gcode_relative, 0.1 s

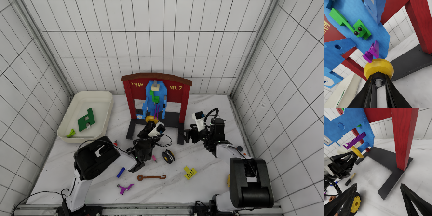R 370 -196 126, 61 68 -40, 59 -73 -35, 92. L 403 -8 127, 99 -11 1, -8 -78 -62, 25. Camera -120 -62 880, 64 0 -76, 0 -100 0

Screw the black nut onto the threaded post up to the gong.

T1 G91 G1 X0.0 Y0.0 Z0.0 A0.0 B0.0 C0.0 S92.1
T2 G91 G1 X0.0 Y0.0 Z0.0 A9.3 B-0.9 C0.3 S0.0
